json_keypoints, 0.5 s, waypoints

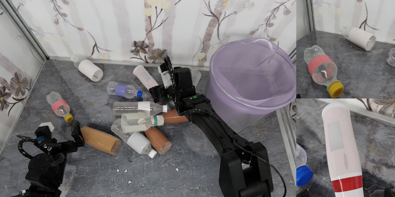R 583 -12 71, 58 52 -63, 54 -82 -18, 81. L 364 321 107, 97 19 -17, 21 -97 9, 96. Camera 149 -9 751, 49 5 -87, 9 -100 -1
{"right": {"points": [513.6, -74.8, 146.1, 555.7, 29.1, 79.9, 610.5, -53.7, 61.8]}, "left": {"points": [247.5, 297.6, 127.2, 375.8, 264.0, 112.5, 351.5, 377.3, 101.9]}}

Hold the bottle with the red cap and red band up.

{"right": {"points": [558.6, -38.7, 99.6, 600.4, 66.5, 35.6, 653.8, -15.3, 14.3]}, "left": {"points": [247.5, 297.6, 127.2, 375.8, 264.1, 112.6, 351.5, 377.3, 102.0]}}
